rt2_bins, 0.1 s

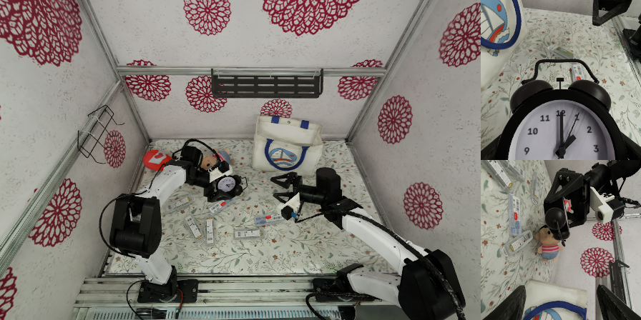R 287 -75 229, 41 86 -30, 27 20 94, 72. L 328 102 171, 4 -83 -55, -99 -9 6, 88. Camera -128 59 886, 64 -1 -77, -1 -100 0

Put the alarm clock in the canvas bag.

0 128 130 127 127 126 132 56 126 123 129 126 127 122 127
